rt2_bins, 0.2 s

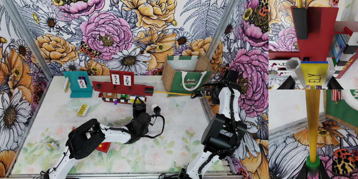R 406 -531 180, 46 -27 -85, 86 -11 50, 17. L 394 -86 160, 99 12 -2, -2 -2 -100, 54. Camera -135 -58 885, 65 -1 -76, -1 -100 1

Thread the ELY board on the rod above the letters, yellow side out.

0 128 128 128 128 128 128 245 139 128 129 128 127 130 138
